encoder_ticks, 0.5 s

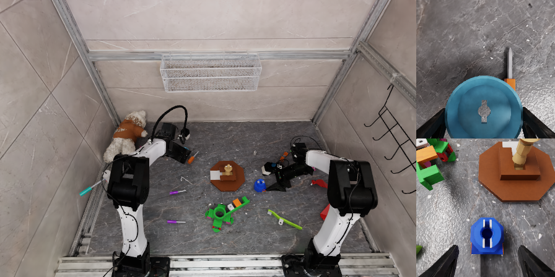R joints -2 110 65 -49 -45 -94, 324 -202 58, 0 71 -71, 100 1 0, 71. L joints -9 117 84 -29 10 20, 477 194 62, 41 -26 -88, -53 -85 0, 83. Camera -122 67 897, 64 -1 -77, -1 -100 0
2029,3295,2792,1490,1538,976,71,1942,3380,2998,1715,2166,2277,83

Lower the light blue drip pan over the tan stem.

2029,3295,2792,1490,1538,976,71,1868,3341,3067,1589,2217,2387,68
